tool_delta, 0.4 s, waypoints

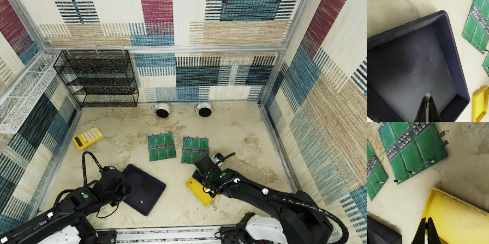R 69 819 365, -23 83 50, 76 48 -43, 4. L -238 817 306, 27 82 50, 72 -52 46, 3. Camera 884, 0 77 63, 100 1 0

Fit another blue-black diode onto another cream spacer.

R507452479539511467496 L503555507460507535497
